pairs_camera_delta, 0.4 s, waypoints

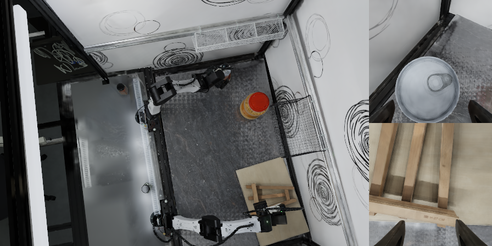R 425 471 1380, 25 7 97, 33 93 -15, 61. L 218 -287 1501, 53 -42 73, 70 70 -11, 91. Camera 1537, 0 -16 -99

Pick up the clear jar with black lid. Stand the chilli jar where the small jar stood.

R: position x=-114 y=-49 z=-8 rotation rx=-4.7 ry=-7.4 rz=-4.9 grip=+5 | L: position x=-112 y=+5 z=-15 rotation rx=-1.8 ry=-0.3 rz=-1.1 grip=+1
